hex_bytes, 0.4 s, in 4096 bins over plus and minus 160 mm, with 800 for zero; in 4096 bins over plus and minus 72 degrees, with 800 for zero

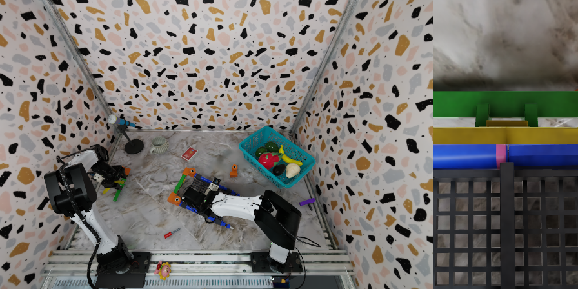R -37 828 356, -3 84 54, 91 25 -34, 8. L -474 844 451, 21 98 3, 7 -4 100, 57. Camera 889, 1 76 64, 100 -1 0

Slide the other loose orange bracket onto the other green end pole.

801800806800800800FFF8008017F4800800800727
